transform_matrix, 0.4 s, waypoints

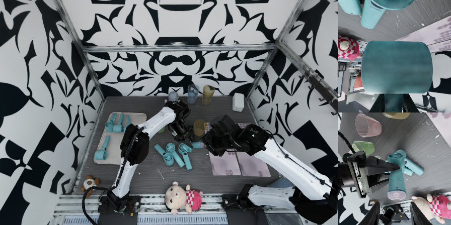R 201 -102 256, 37 37 -85, -55 -65 -52, 40. L 241 -61 165, -52 -58 -63, 73 -68 3, 22. Camera -119 66 887, 62 -1 -78, -1 -100 0
right matrix: 0.749 -0.548 0.372 0.201 -0.661 -0.654 0.368 -0.102 0.042 -0.522 -0.852 0.256; gripper: 0.040
left matrix: 0.448 0.730 -0.517 0.241 0.441 -0.683 -0.583 -0.061 -0.778 0.033 -0.627 0.165; gripper: 0.022

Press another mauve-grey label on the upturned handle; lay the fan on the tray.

right matrix: 0.617 -0.730 0.292 0.185 -0.786 -0.563 0.255 -0.189 -0.022 -0.387 -0.922 0.213; gripper: 0.041
left matrix: 0.765 0.583 -0.275 0.282 0.452 -0.789 -0.417 0.029 -0.460 0.195 -0.866 0.180; gripper: 0.010
